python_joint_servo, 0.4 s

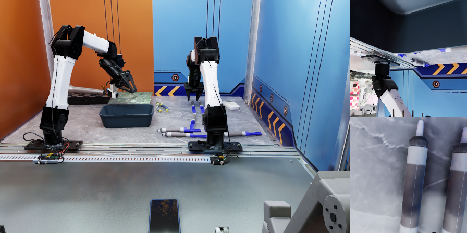R joints 7 131 108 -48 1 -1, 516 -246 54, 32 3 -95, 12 -99 1, 41. L joints -23 113 93 -74 52 -87, 287 44 163, -33 -70 -63, 91 -41 -2, 24. Camera -976 -165 491, 94 1 -34, 1 -100 0
right.servo_j([0.118, 2.288, 1.876, -0.841, 0.012, -0.009])
right.gripper.move(0.041)
left.servo_j([-0.396, 1.975, 1.627, -1.291, 0.905, -1.516])
left.gripper.move(0.024)

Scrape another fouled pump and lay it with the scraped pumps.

right.servo_j([0.136, 2.002, 1.486, -0.708, -0.110, -0.309])
right.gripper.move(0.042)
left.gripper.move(0.000)
